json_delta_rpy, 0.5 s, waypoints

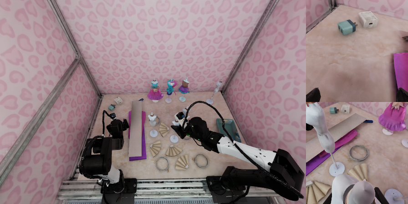R 291 -38 181, 65 60 -47, 68 -74 0, 40. L 385 358 74, 84 26 -47, 34 -94 8, 93. Camera -105 90 878, 64 1 -77, -2 -100 -2

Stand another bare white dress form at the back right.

{"right": {"position": {"x": -3.8, "y": -45.3, "z": 65.8}, "rotation": {"roll": 0.2, "pitch": -0.2, "yaw": 0.1}, "grip": 0.37}, "left": {"position": {"x": 0.2, "y": 0.1, "z": 0.3}}}
